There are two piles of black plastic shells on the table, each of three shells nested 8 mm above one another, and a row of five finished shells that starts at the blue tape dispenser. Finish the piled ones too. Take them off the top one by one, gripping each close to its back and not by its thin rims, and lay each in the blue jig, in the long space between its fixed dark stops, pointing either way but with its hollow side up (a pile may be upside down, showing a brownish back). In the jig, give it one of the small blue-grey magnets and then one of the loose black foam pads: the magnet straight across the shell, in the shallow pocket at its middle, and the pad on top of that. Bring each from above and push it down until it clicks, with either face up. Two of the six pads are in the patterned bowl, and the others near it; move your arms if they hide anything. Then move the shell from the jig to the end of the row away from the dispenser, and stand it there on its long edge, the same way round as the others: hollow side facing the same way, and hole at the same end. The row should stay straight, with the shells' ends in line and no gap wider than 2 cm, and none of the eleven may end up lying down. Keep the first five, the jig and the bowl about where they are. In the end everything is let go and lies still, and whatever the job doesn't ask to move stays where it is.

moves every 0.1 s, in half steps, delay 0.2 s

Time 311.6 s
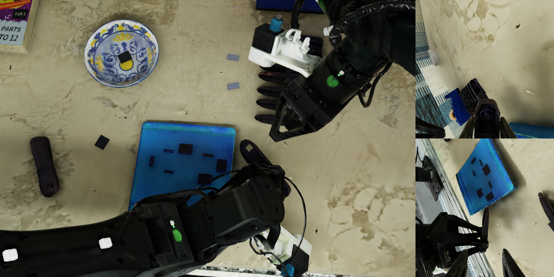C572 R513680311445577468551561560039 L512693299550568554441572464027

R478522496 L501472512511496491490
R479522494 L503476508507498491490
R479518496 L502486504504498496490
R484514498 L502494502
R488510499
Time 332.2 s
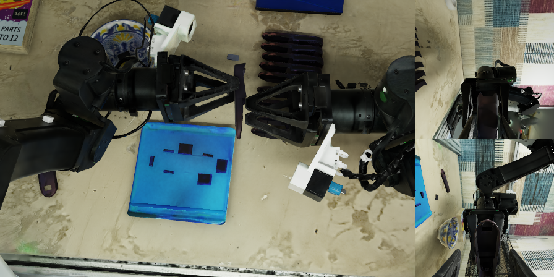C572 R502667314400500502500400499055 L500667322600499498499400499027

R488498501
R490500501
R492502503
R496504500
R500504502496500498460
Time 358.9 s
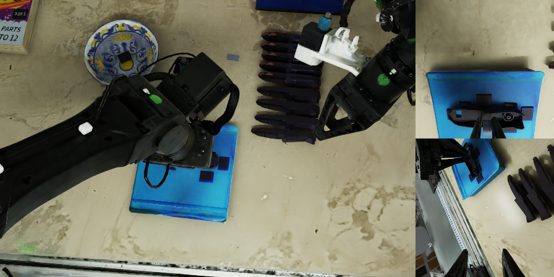C572 R528680311444576467551563558039 L480701311509599513598494483009

L500516502
L500512502
L502506504
L502500502500498500519
L502500502500498500519
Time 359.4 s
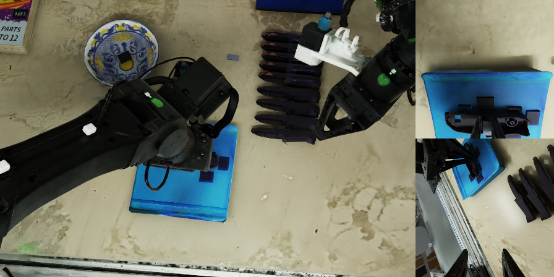C572 R528680311444576467551563558039 L480703310508599513598494483009

L502500502500498500515
hold
hold
L502496502
L505472506504500498500
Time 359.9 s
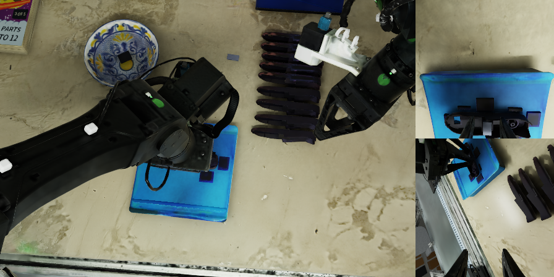C572 R528680311444576467551563558039 L480704311508599513598494483026

L507448509506498495500
L505438512505498493500
L503434510505498493500
L495452494486500499500
L490470485468502503500
L492484485470502503474
L490500479476504502474
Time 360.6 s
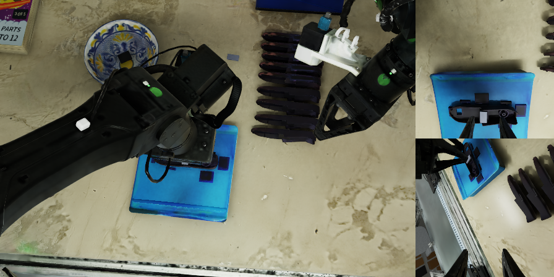C572 R528680311444576467551563558039 L481696312509599513598493483026

L491502473482504502491
L496496480490504499500
L499494488494502499500
L501494490494502499500
L501506492
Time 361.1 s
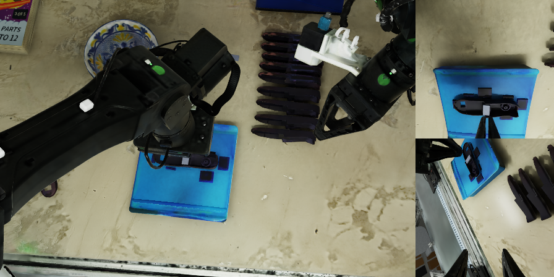C572 R528680311444576467551563558039 L480696311506600504599494484000

L502514496
L502520498
L502526498
L500530496498500502500
L500532496
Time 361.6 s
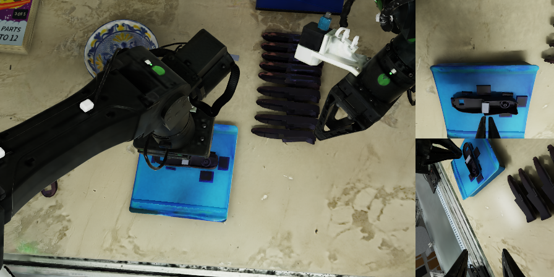C572 R528680311444576467551563558039 L480697310507600501598493483000

L500530498
L500526496498500500500
L500520498
L500516498
L500514498
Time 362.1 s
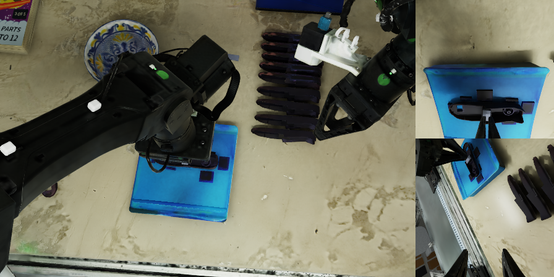C572 R528680311444576467551563558039 L480700310506600500598494484000

L498514496
L498514496
L496512496
L498510498
L500506500
